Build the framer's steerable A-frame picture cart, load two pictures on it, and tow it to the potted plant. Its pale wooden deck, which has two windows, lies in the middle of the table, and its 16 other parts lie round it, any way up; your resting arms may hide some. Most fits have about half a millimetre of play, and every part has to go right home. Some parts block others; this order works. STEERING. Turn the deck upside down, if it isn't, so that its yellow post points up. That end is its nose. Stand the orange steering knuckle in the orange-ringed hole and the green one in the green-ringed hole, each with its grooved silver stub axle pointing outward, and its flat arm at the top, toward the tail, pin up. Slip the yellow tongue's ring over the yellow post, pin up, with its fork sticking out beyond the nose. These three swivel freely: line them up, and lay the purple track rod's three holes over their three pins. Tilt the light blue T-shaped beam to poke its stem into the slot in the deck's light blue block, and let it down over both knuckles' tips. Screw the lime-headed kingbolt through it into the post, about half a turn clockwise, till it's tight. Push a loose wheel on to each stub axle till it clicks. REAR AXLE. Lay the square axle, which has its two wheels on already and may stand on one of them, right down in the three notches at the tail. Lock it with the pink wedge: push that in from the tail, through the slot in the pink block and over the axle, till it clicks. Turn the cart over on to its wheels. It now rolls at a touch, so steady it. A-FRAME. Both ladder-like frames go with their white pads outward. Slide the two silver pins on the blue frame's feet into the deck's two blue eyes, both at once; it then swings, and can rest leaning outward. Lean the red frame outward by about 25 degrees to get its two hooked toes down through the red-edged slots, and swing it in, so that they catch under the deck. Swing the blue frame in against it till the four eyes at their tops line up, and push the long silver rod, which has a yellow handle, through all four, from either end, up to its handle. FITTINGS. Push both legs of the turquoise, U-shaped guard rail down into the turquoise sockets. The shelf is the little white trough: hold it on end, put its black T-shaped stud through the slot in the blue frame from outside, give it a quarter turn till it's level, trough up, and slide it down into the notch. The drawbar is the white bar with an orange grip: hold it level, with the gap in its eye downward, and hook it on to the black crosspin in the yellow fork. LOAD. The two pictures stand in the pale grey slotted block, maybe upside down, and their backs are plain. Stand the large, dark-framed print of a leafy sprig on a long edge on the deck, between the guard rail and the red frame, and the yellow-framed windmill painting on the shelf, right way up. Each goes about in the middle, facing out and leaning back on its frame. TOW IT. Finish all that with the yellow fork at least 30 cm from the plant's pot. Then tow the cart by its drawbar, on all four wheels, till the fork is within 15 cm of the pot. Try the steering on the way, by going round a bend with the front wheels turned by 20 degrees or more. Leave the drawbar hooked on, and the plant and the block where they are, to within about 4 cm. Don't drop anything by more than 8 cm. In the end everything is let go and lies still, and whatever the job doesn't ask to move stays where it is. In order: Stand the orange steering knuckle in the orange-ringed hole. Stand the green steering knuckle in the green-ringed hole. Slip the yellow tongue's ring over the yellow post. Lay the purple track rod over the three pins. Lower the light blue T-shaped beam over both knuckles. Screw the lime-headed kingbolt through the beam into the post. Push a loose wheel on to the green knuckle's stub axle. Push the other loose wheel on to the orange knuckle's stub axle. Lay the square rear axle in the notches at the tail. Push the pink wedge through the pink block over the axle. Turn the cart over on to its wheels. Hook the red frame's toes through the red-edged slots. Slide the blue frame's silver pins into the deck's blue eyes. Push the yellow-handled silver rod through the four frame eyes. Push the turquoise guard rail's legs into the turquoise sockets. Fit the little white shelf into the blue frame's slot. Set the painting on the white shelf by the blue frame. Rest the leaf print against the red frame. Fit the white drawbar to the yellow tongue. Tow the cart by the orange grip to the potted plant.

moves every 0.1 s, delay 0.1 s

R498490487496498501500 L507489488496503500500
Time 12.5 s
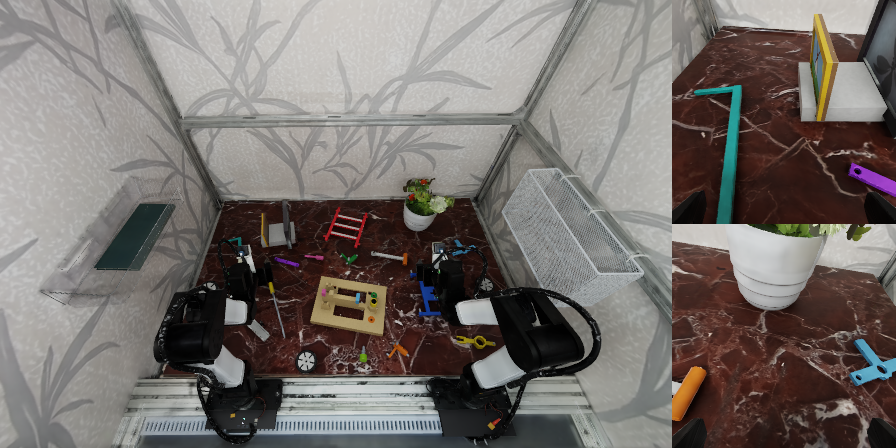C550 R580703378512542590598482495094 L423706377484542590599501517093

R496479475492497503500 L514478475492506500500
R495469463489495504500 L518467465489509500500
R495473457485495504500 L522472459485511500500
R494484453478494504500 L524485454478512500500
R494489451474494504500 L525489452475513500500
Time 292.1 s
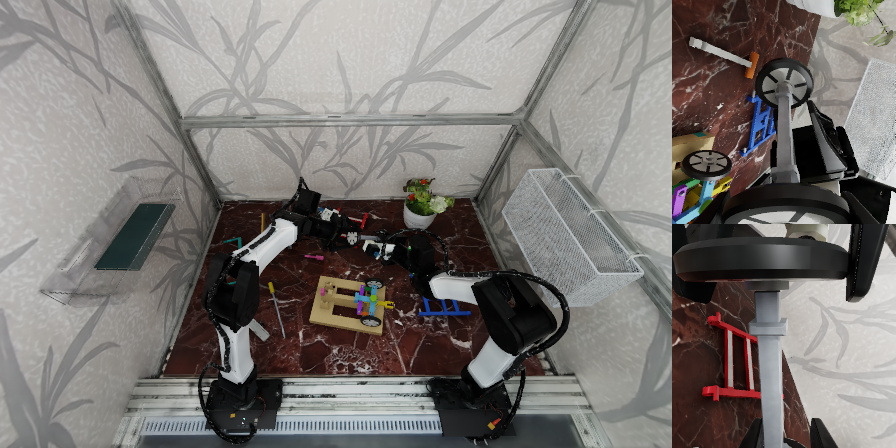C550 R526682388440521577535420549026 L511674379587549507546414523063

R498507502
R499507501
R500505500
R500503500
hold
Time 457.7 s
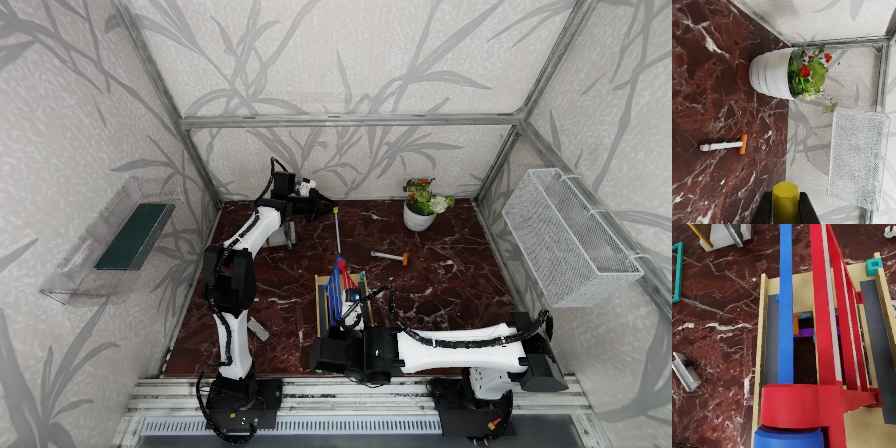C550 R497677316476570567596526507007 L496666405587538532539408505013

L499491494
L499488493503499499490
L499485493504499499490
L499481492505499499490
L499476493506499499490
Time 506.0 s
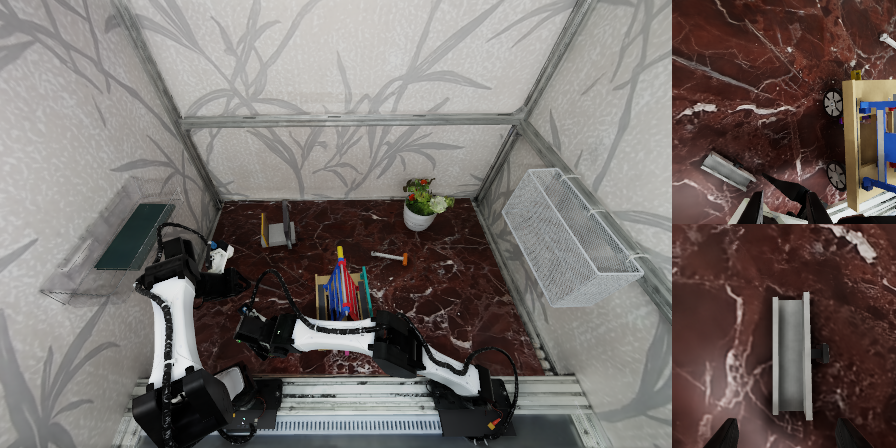C550 R440714318460586531565503576056 L433672338542582538589454500024

R496525504
R497526504499499498493
R498527504499499497493
R499525503499499497488
R499522502500499497492
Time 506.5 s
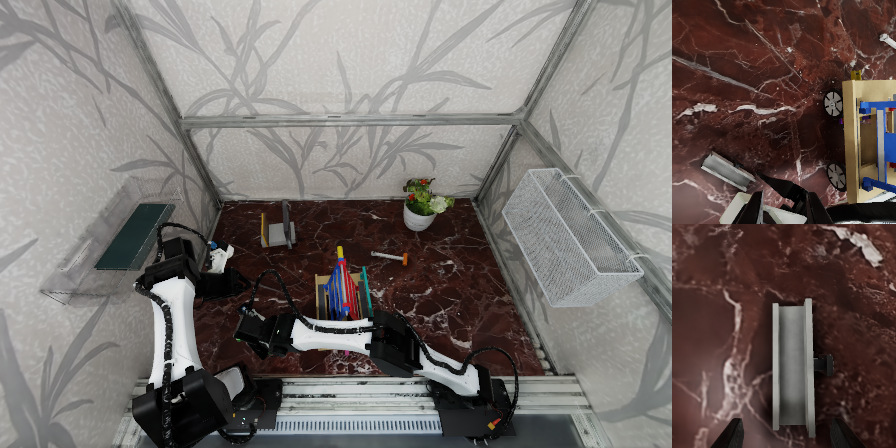C550 R438715319459586531565503576048 L433672338542582538589454500024

R501521501500499497495
R501521501
R501521501
R502521501499500497500
R502519501499500497500
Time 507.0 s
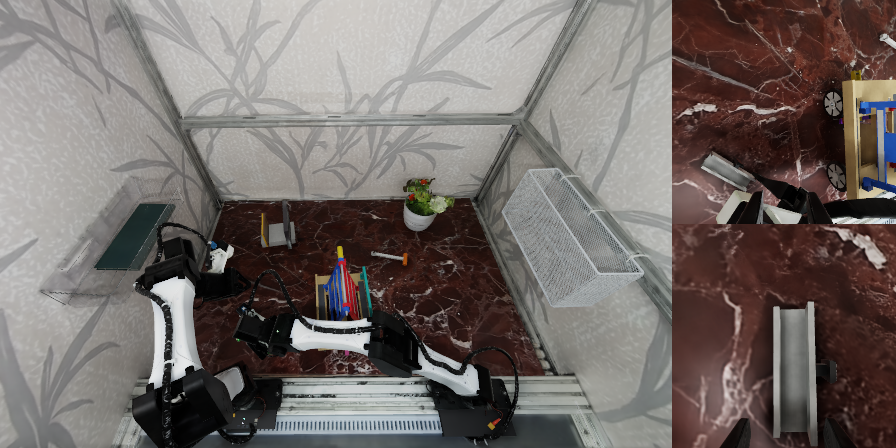C550 R438717320459586531564503576042 L433672338542582538589454500024

R502513501
R500504501
hold
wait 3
R500499500500500500492
R500500500500500500492
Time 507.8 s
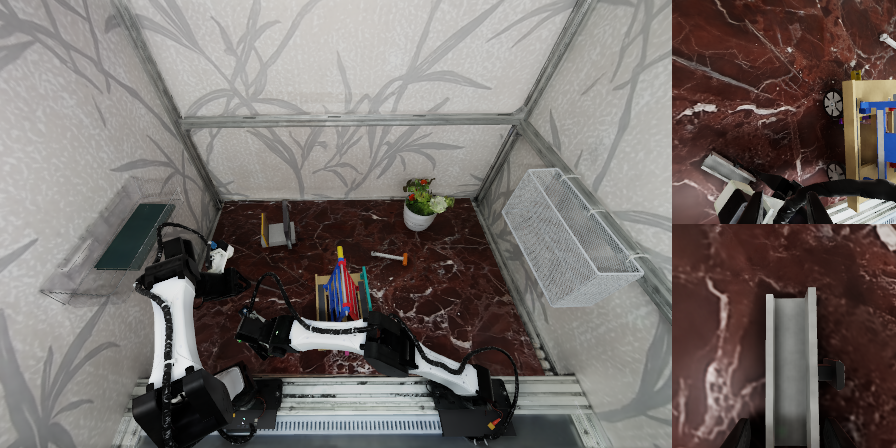C550 R438721320461587530565502576039 L433672338542582538589454500024

R501500500500500500484
R501500500500500500484
R501500500500500500484
R501501500500500500485
R501501500500500500485
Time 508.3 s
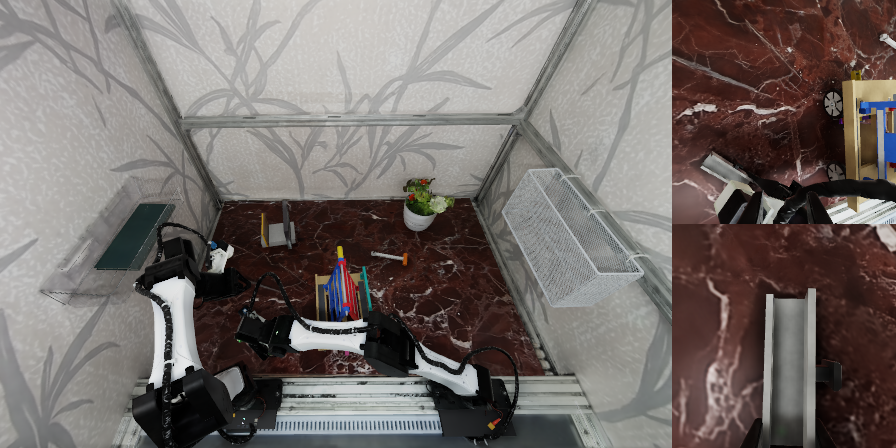C550 R438721320461587530565502576025 L433672338542582538589454500024

R501500500500500500492
R501501500500500499492
R502501500500500499492
R502501499
R502501500
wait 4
R505489498 L502489510500500498500
R508476496 L504477519500501495500
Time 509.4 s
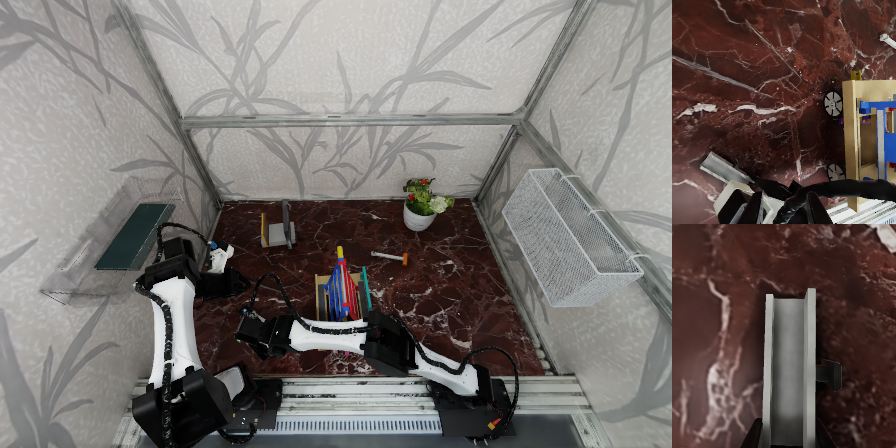C550 R438721320461587530564502576025 L433672338542582538589454500024

R518459495500501500490 L507468526500501493500
R526443494501502501490 L511466526499501490500
R532428493501503504490 L519468523498501487500
R530418495501504507490 L524470522497501485500
R532416498501506508490 L530473521496502482505
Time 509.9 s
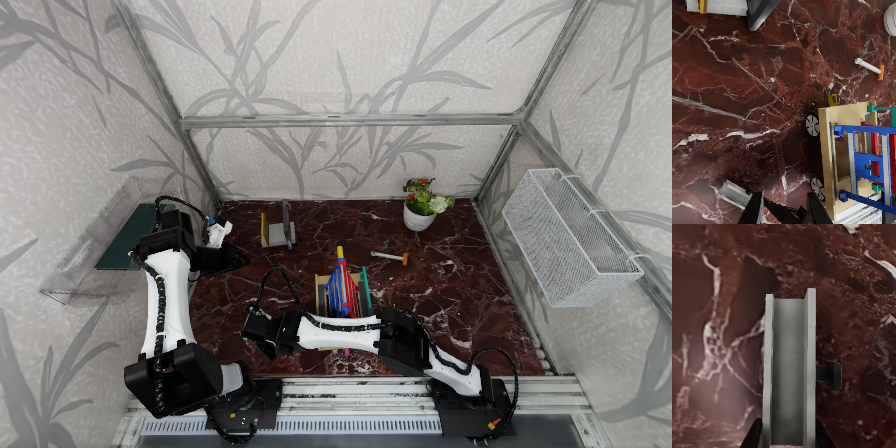C550 R449708318464588530565501576025 L435659352549578539586448497024

R535420500501507507490 L534475521496502481505
R539422505501509506490 L536476521496501480506
R542422510501512506490 L536475522497501480500
R543419515500514506490 L536473523498501479500
R544416516500514507490 L536472525499501479500
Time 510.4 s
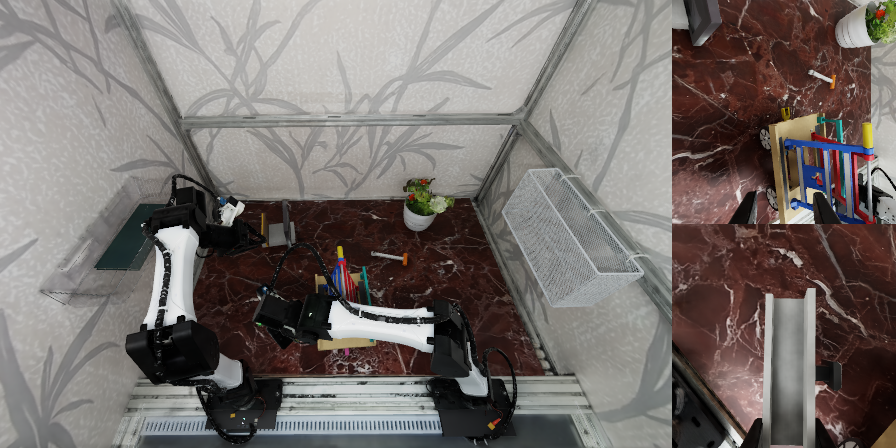C550 R460683318460586532570506571025 L446651360562570536575434497032

R546415519501515508490 L540474521499502479500
R551417520501515509490 L543475518499502480500
R560430528501516509490 L547477513499502480500
R566442536500517510490 L548477512500502481500
R569453541500518510490 L548479510500501481500
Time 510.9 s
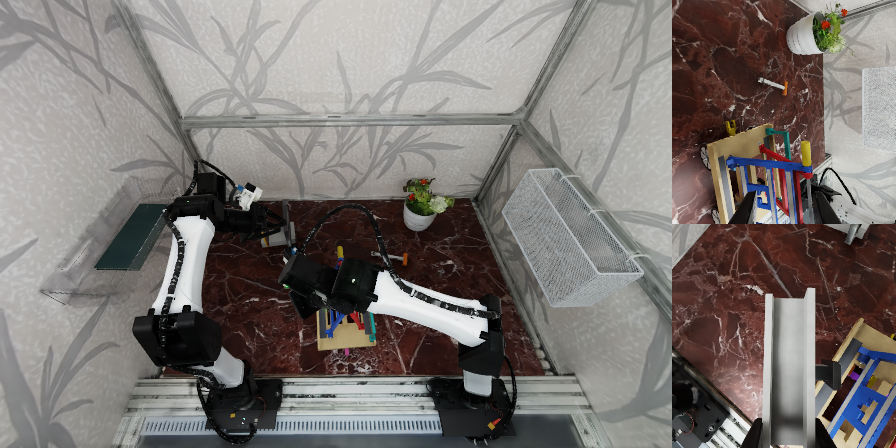C550 R480653330459582540581513556025 L464642368578554533558419495032

R568461541499517510490 L547481508500501481500
R558470541499514510490 L547478506501501482500
R550476542499512510490 L547472506503501482500
R540484544500509509490 L546473507504501483500
R532487547501506508490 L545476508503501484500
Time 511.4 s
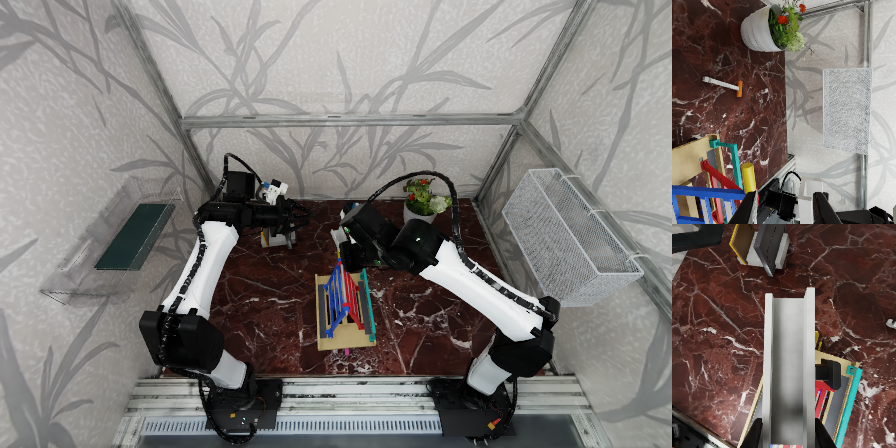C550 R504645349463579548591521536025 L481640371586541530544410497032

R527488548502504509490 L543483510503500487500
R525488550503503509490 L542489513503499490500
R511489534503500508490 L540499517503498494500
R498490517503498506490 L538508522502497496500
R489488504504496505490 L524510519501496498500
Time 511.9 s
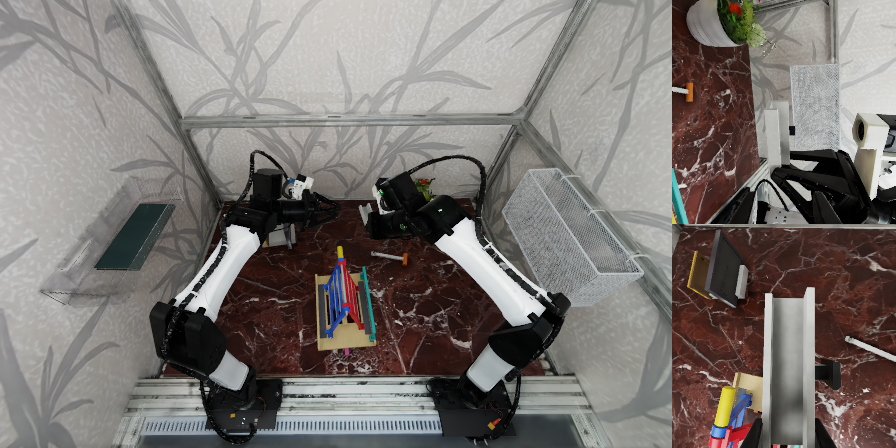C550 R520645368465579551594526524025 L499635372592530527532405495032

R487484499504496505490 L511506515502496499500
R489484500505497504490 L501500509503496499500
R490484500505497504490 L499499507503497499500
R492488501504498503490 L499501505502498499500
R496492501502499502490 L499502504
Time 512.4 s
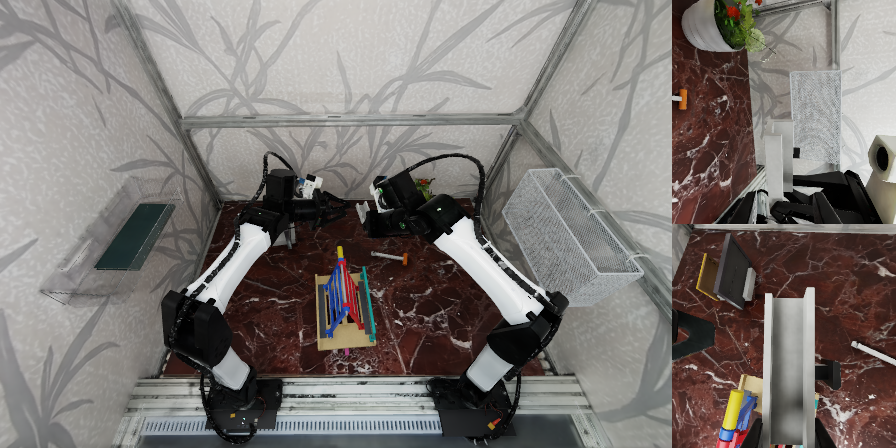C550 R517643368461576552592528527025 L504637376591529529531405495032

R498495501 L499502503
R499498500 L499502502
hold
R500502500
R500502500
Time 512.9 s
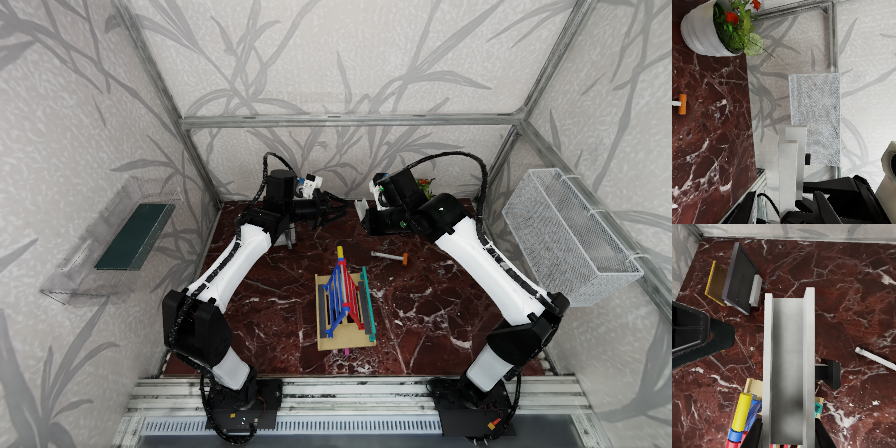C550 R517641368460575553592529528025 L504638376591528530531405494032

R500502500
hold
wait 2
L506502503
L512503506499502500500
L511503507
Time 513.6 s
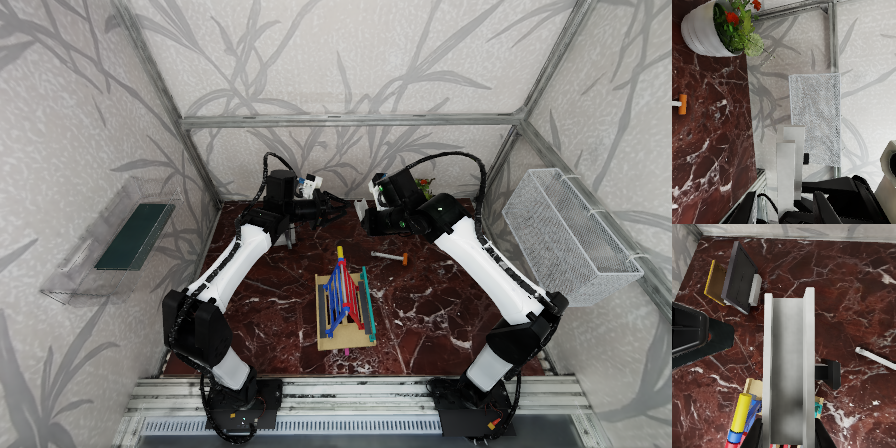C550 R516642369460575553592529528025 L504638377591528530531405495032

L513502508
L513496506
L513492506
L511491506
L510493506
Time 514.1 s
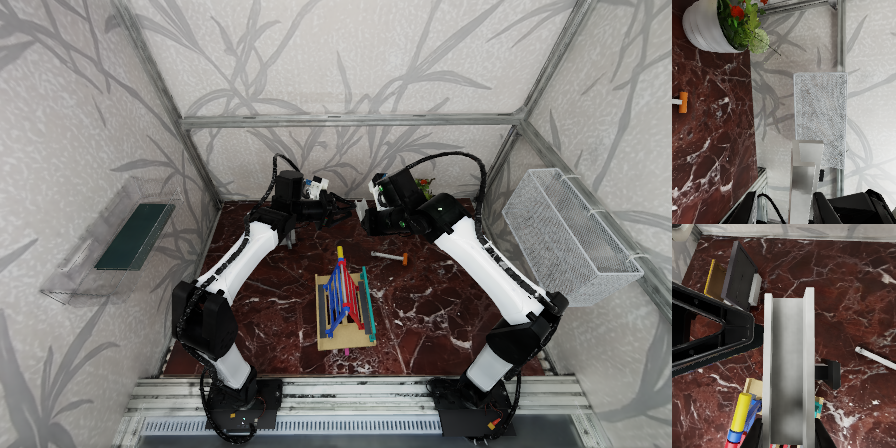C550 R517642368461576552592529528025 L508641379591529528532405497032

L510494506
L511493506
L511493506502500499496
L510493506
L507493505
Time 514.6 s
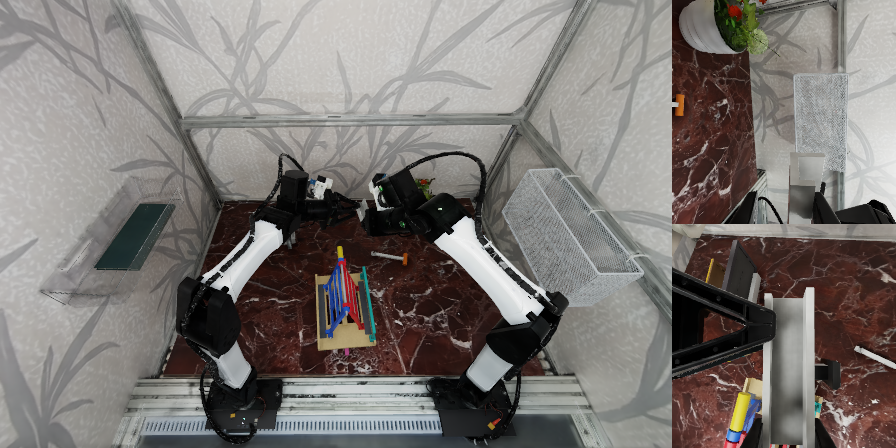C550 R517642368461576552592528528025 L511642380591530528532405497029

L505493504
L503492503
L503492503
L503492503
L503493502
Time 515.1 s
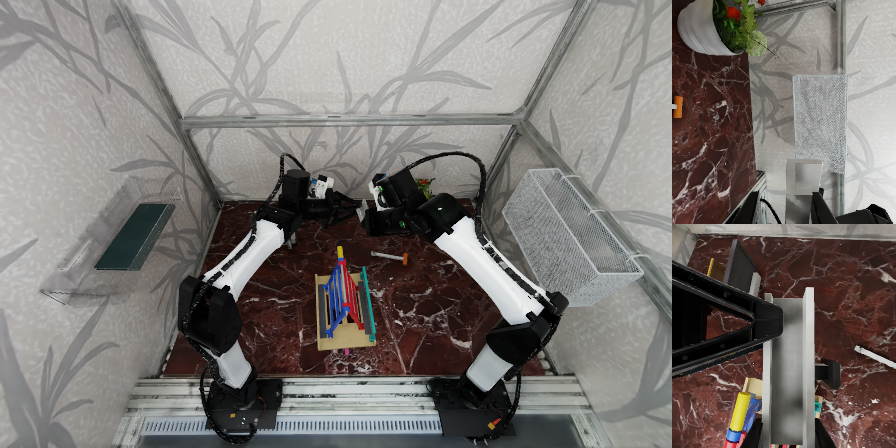C550 R517642368461576552592528528025 L512641380591529529531405496028

L502497501
hold
hold
hold
hold
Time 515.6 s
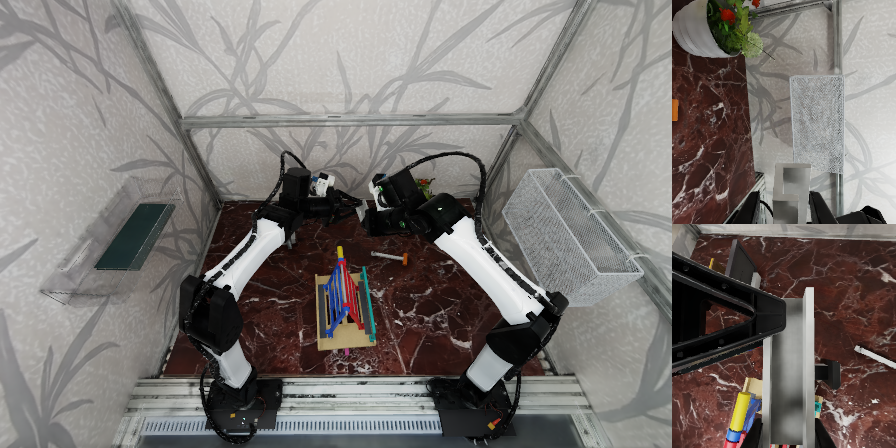C550 R517642368461576552592528528025 L512640381591528529531405495028

hold
L500499500500500500492
L500499500500500500492
L500499500500500500485
L500500500500500500486
L500501500500500500489
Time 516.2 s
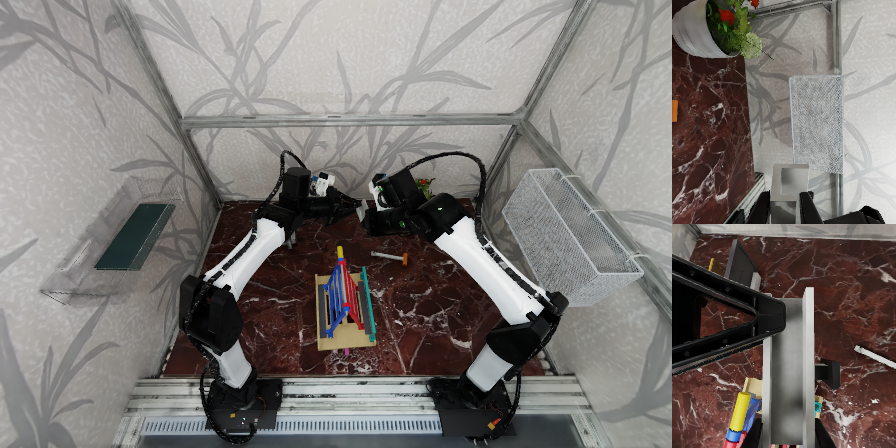C550 R517642368461576552592528528025 L512640381591528529531405495012

L500500499500501500491
L500500499500501500495
L500500499500501500495
L500500499500501500495
hold
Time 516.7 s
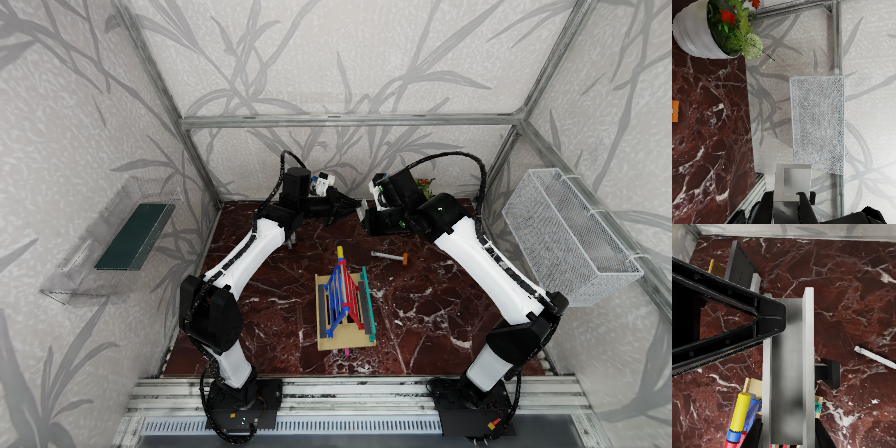C550 R517642368461576552592528527025 L512640381591528529531405495012

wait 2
R501500500 L486489488511507506490
R502500500500501500490 L472478477523513512490
R503500501501501499514 L463479462534520515490
R507504500499501497514 L457485449543526517490
R515506502499503495510 L454500439545528516490
R525506510500507493500 L452517437542528515490
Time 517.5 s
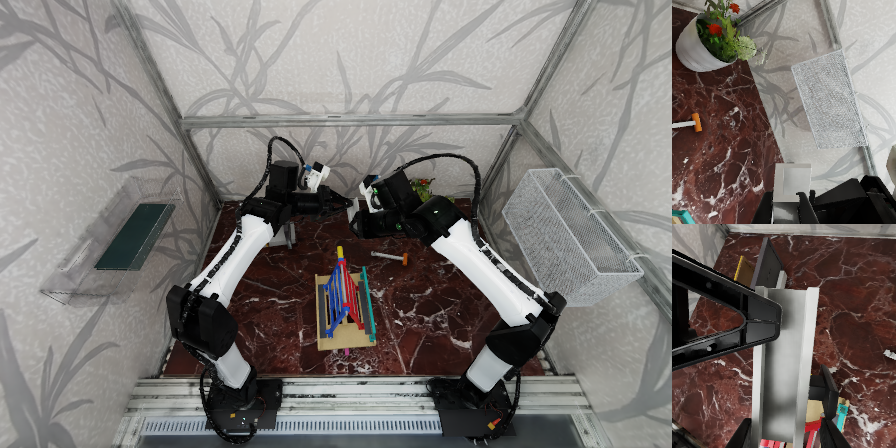C550 R508640364450572547586536536038 L505633375592531525539417461012

R541500512502512490500 L451538434539527514490
R553489514504517488500 L452555432536526513490
R565479513507522488500 L454571430533524510490
R500500500500500500500 L500500500500500500490
R500500500500500500500 L500500500500500500490
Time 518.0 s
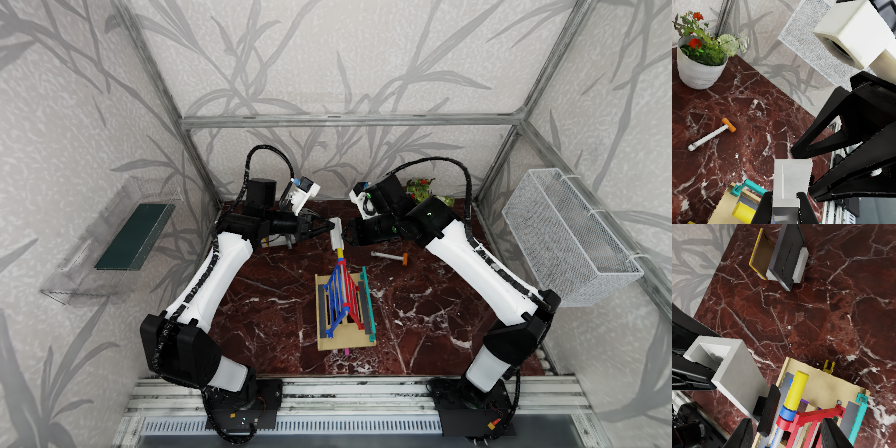C550 R507641361448575541584537539039 L490645359593534516533446422012

R493504497 L509475516501497497490
R498506499 L501494504
R501507500 L499504499498498501490
R501508500 L498504499
R501508500 L498504500
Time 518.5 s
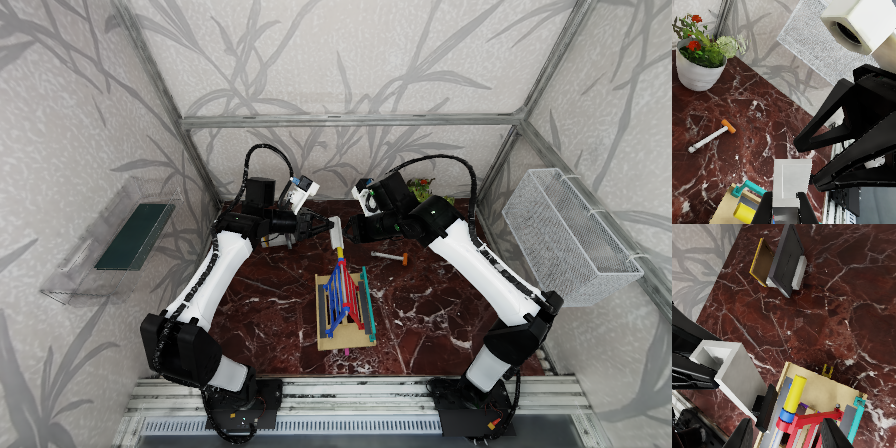C550 R505640361446574541583538541039 L493637363593531518532447421012

R508499495 L498504499
R515490491 L498503499
R522487475498501498500 L499503499
R528483460498502498500 L499503498
R529493440497503497500 L490489481508506506490
R527506426495505496500 L482475463517513511490
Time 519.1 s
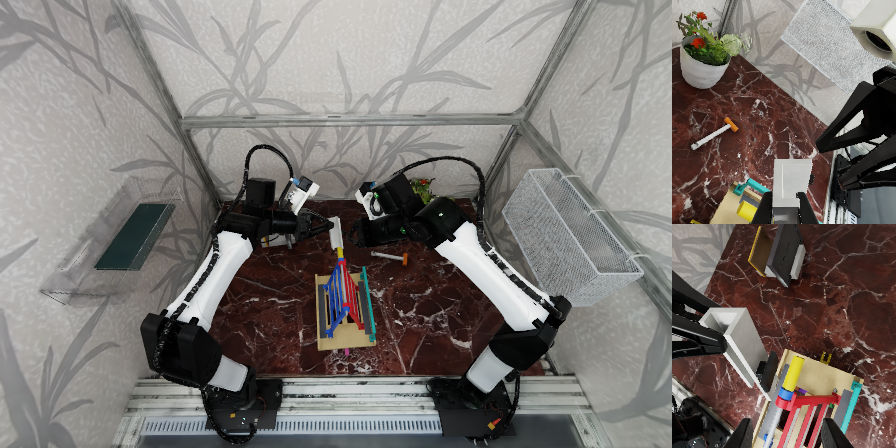C550 R509638351447575538583538541039 L493639363593533518534447422012

R524522424492507494500 L475490448525518515490
R523530430491511492500 L471516440529521517490
R522535437492514491500 L473554440524521517490
R523538439493515490500 L477573450520519516490
R525540442494517489500 L481580463518517513490
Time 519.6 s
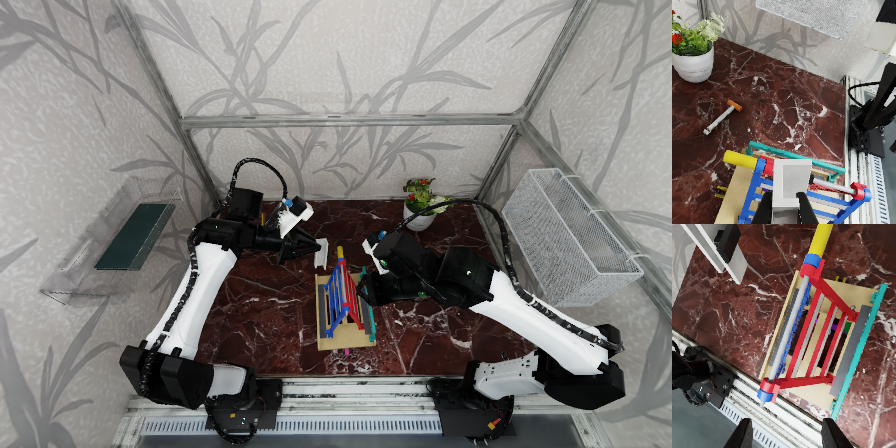C550 R513650317454584529586535537039 L484646344588546510522478405012

R526540445496518489500 L484578471518515511490
R527545450498520487505 L492565481517512507490
R528549455499521486505 L500554489516509505490
R528558471504523485505 L509534499514506502490
R526565484507524483500 L515520504511504500490
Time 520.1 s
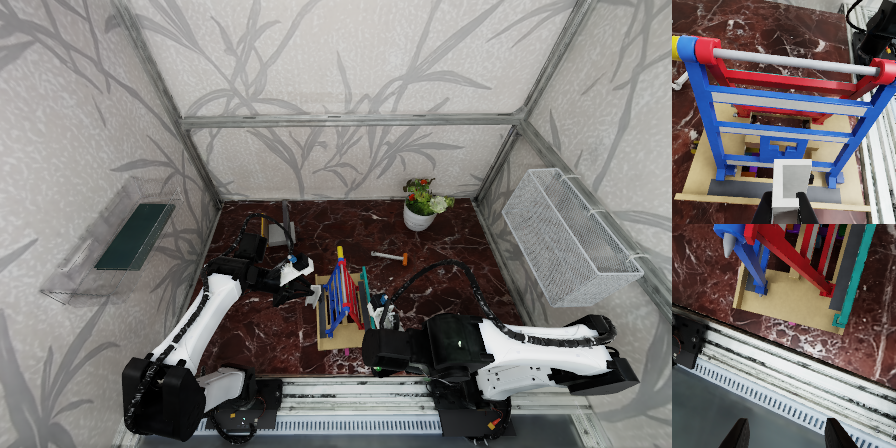C550 R518669291471592527594522526044 L480675334583555505511491401012

R520565517512523483500 L513505507508502499490
R512559542516520486500 L508498507505501498490
R502540561517515492500 L503496505503500498490
R495524568516509496500 L502498501
R494508550512503499500 L502499499
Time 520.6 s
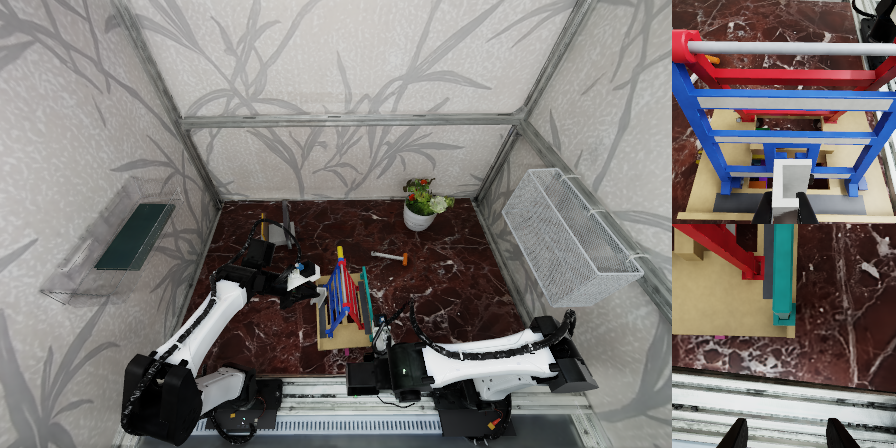C550 R521694301496592540600502505045 L483676336584554507509499400012

R498500530510499499500 L501499498
R503497514507498497500 L501499498
R507498508506499496500 L501499498
R510498508505500495500 L501499498
R511499507505500494500 L501499498
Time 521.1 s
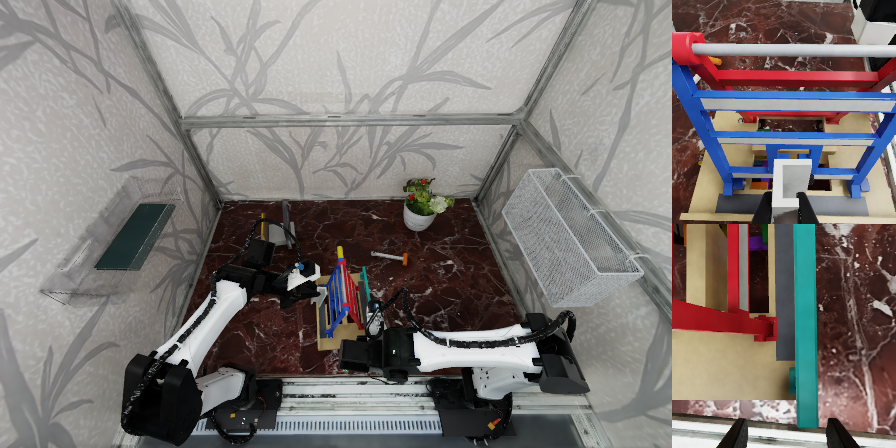C550 R519694308493590544600505505045 L483676336584554508510499400012

R511499506504500495500 L501499498
R510500504503500495500 L501499498
R508500502501500496500 L501499498
R504500501 L501499498
hold
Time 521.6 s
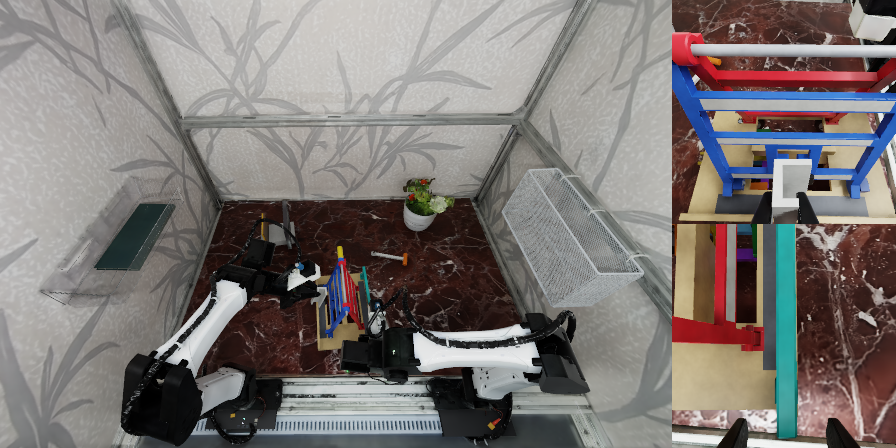C550 R521694309497588547600500505045 L483676336584554507509499400012

hold
hold
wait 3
R497503503500500502500
R495507507
R494511509501500503500
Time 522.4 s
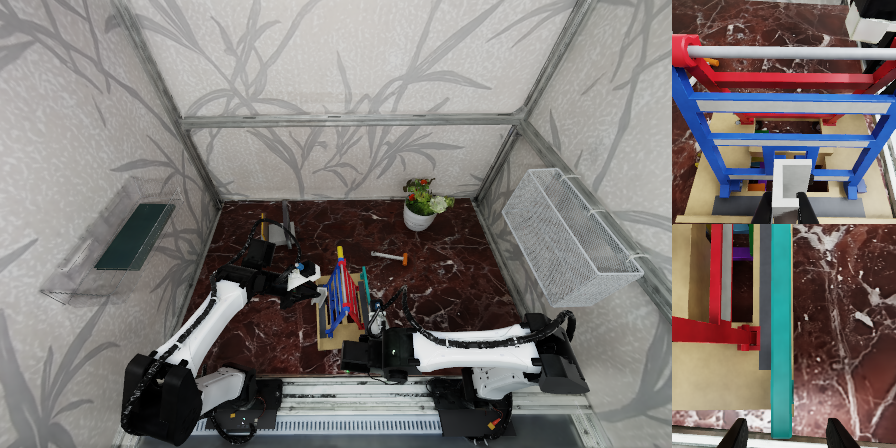C550 R521694309498588547600500506045 L483676335584553507509498400012

R495513510
R495512508
R494507506
R494506505
R495507505
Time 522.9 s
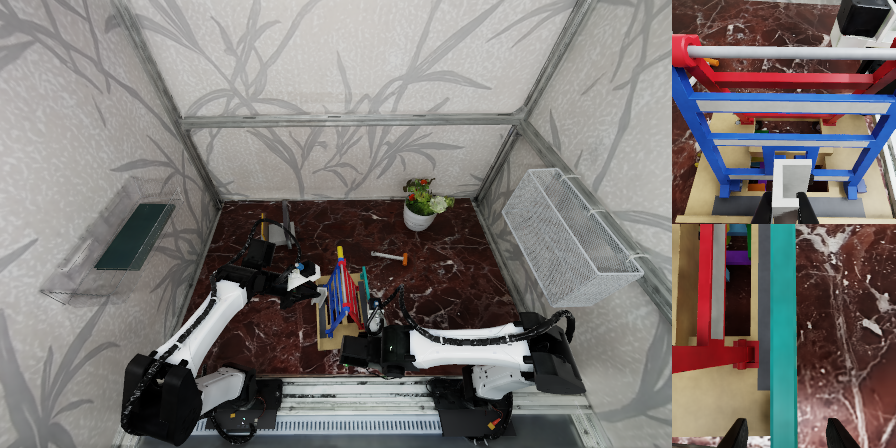C550 R520698312497588548600500506045 L483676335584553507509498400012

R497509505
R497508505500500501492
R497507504500500502492
R497505503500500502489
R498504502500500502493
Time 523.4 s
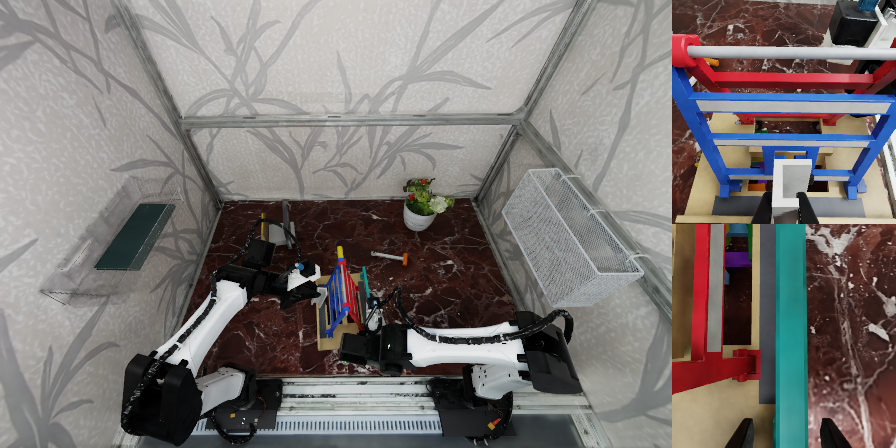C550 R520700314497588548600500506037 L483676335584553507509498400012

R497502501
R498502501
R498502501
R498502501
hold
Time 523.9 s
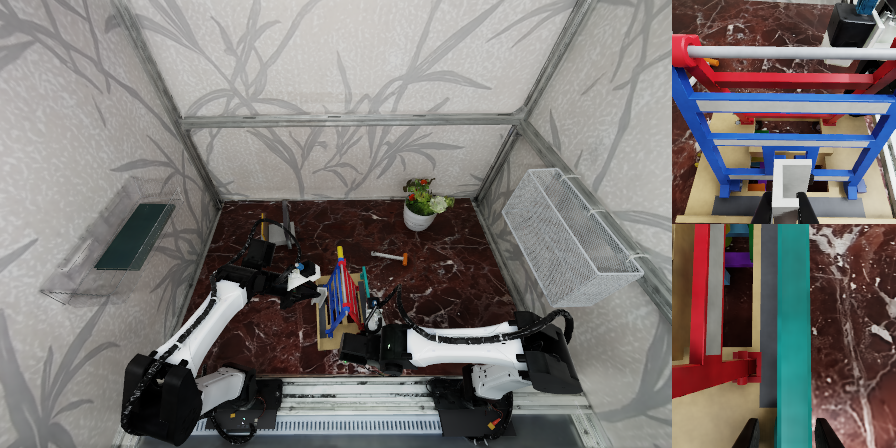C550 R520701314496588548600501506032 L483676335584553507509498400012

hold
hold
hold
hold
R501500499500500500493
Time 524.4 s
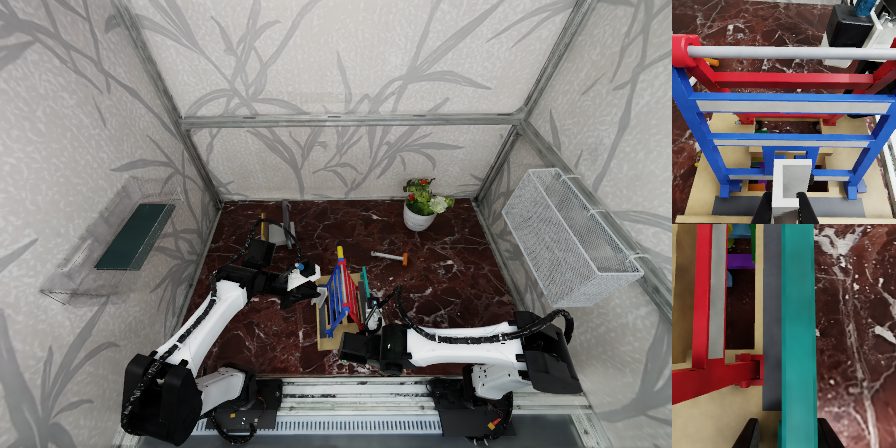C550 R520701314495587548600502506032 L483676335584553507509498400012

R500500499500500500493
R500500499500500500486
R500499499500500500486
R500499499500500500488
R499499500500500501490
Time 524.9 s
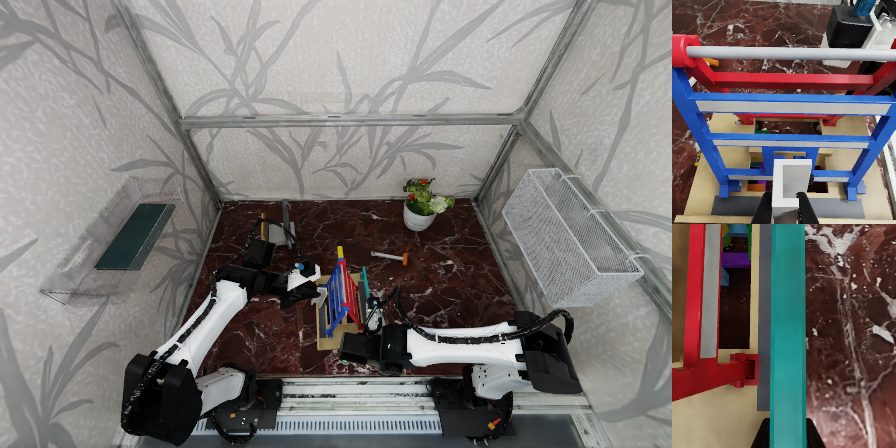C550 R520701314496588548600501506016 L483676335584553507509498400012

R499499500500500501494
R499499500500500501494
R499499499500500501494
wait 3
L501500501
L502500501
L504501502
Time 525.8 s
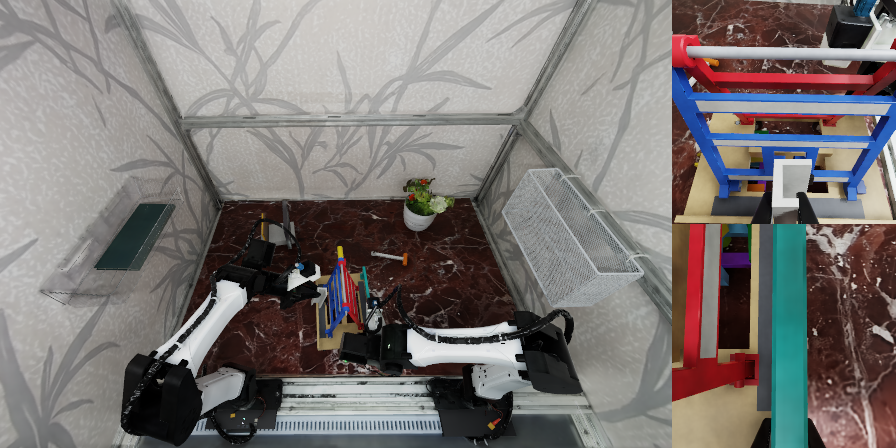C550 R520701314496588548600501506016 L483676335584553506509498400012

L504501503
L504501505
L504502506501500500490
L504503506
L505504506
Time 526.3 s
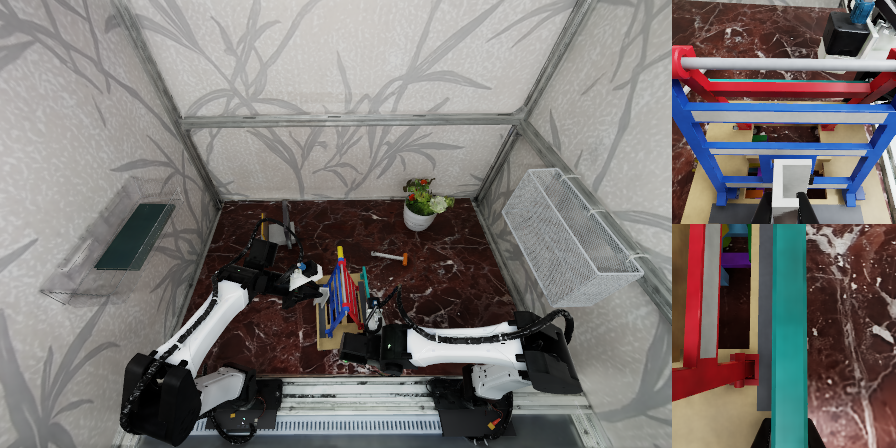C550 R520701314496587548600501506016 L485676335585553506508498400012

L505504507
L505505507
L503505507
L501505506
L499505506
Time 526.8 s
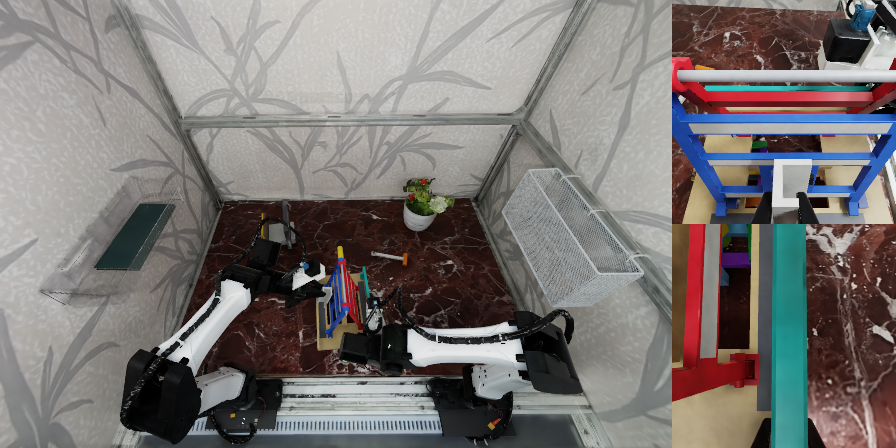C550 R520701314496587548600501506016 L487675336585552505507498400012

L499505506
L500506506
L502505505500500502490
L503504504
L503502502
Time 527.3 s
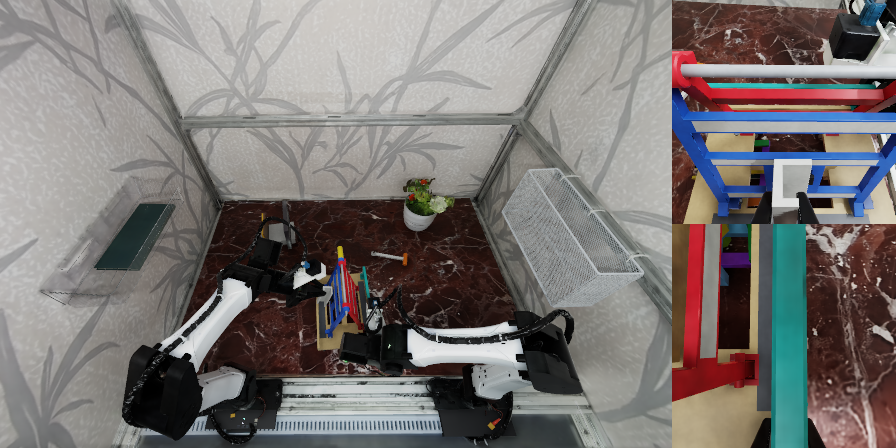C550 R520701314496587548600501506016 L487677337585553505507497400012

L503500502
L504499502
L503500502
L502500502
L501500502
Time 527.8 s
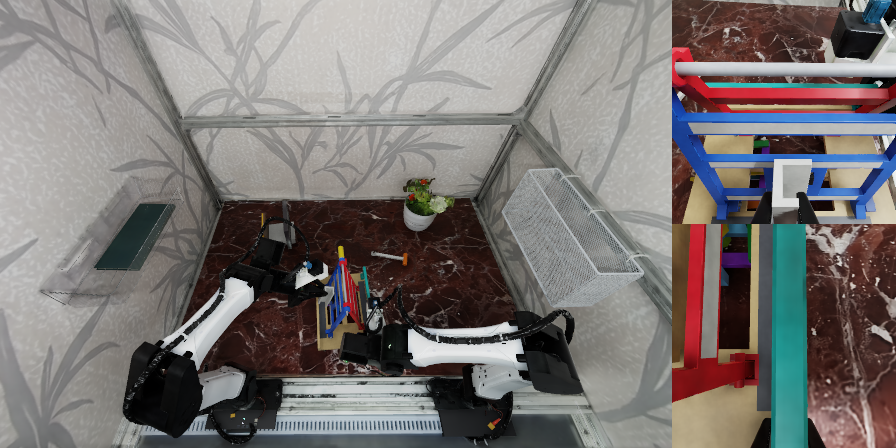C550 R520701314496588548600501506016 L488677337585553505507498400012

hold
hold
hold
hold
hold
hold
